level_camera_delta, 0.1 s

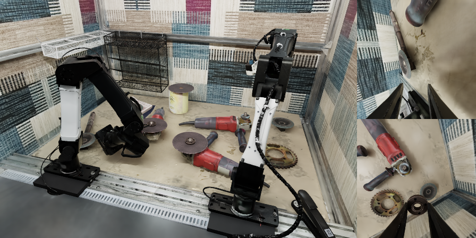R 368 382 943, -5 94 34, 65 -23 73, 38. L -312 543 792, -65 55 52, 48 83 -28, 46. Camera 600, 0 48 88, 100 1 0

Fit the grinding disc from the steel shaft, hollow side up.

R500500500500500500462 L483490498498500511501
